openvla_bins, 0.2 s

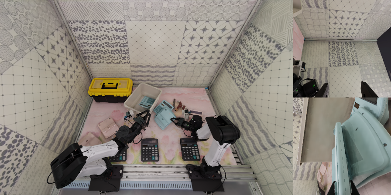R 202 174 920, -80 -26 53, 37 47 80, 17. L 9 98 714, 61 -71 35, -18 -55 -81, 46. Camera 883, 0 -64 -77

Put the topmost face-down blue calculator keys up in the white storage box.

128 128 129 128 128 128 0 128 128 128 128 127 128 132
